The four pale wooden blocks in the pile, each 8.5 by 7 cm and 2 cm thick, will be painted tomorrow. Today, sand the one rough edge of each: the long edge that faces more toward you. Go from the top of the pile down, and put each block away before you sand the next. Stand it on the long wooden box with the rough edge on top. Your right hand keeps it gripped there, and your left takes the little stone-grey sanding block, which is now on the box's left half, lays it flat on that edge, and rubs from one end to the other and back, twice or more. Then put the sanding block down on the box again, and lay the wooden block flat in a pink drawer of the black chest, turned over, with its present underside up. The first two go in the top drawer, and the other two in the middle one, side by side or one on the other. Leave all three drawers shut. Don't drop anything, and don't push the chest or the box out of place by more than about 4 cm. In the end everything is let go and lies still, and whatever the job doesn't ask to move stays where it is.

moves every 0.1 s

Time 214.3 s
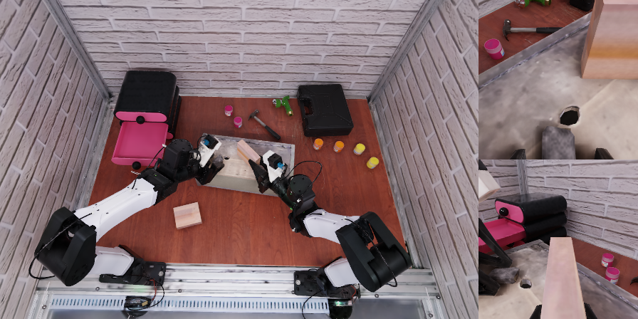C562 R514696357435501576576500565021 L486707361563555555566499425046

R499503500 L502495506503498499500
R500503500 L502496506502498499500
R500503500 L501496506502498500500
R499503500 L501497505
R499503499 L501496505
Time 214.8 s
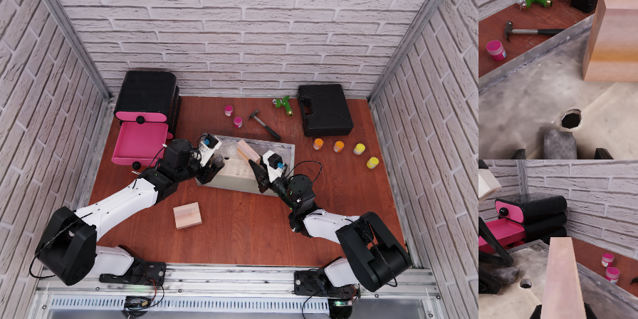C562 R514696357435501576576500565021 L487707362563555555567499426046

R499503500 L501497504
R500503500 L501498503
R500503500 L500499501
R499503500
R499502500
R499503500
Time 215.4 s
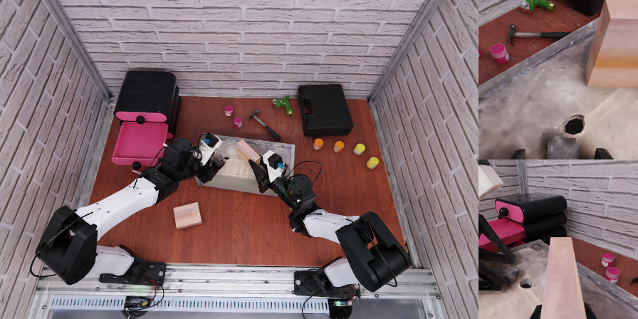C562 R514696357435501576576500565021 L487706363562554557568500426046

R500503500 L500500499500500500461
R500503500 L500500499500500500461
R499502500 L500500499500500500481
R500503500 L500500500500500500486
R500503500 L500500500500500500486
R499503500 L500500500500500500486
R499503500 L499499498
R500503500 L498498497498500501490
R500502500 L498491496497500502490
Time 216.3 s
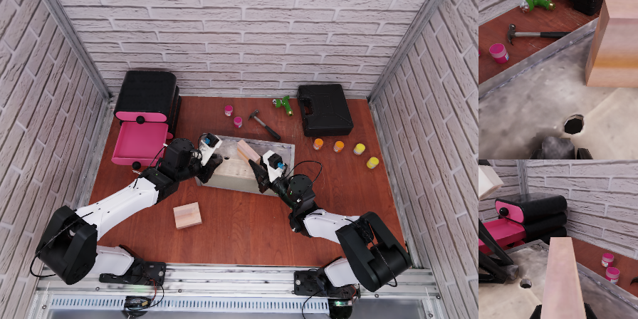C562 R514696357435501576576500565021 L487706363562555556568500426022

R499503500 L498483496496500502490
R499503500 L502469497
R500502500 L504461497498501501490
R500503500 L512457498499502501490
R499502500 L516458500499502501490
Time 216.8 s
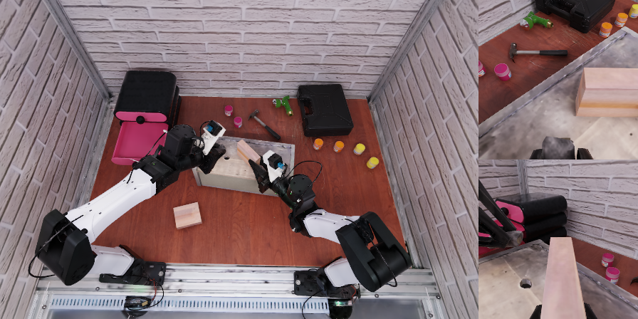C562 R514696357435501576576500565021 L491690364563553556566500425022

R499502500 L523470502499502501490
R499502500 L526486504497501502490
R500502500 L522504503496501503490
R500502500 L516509501496501503490
R499503500 L506508501497500502490
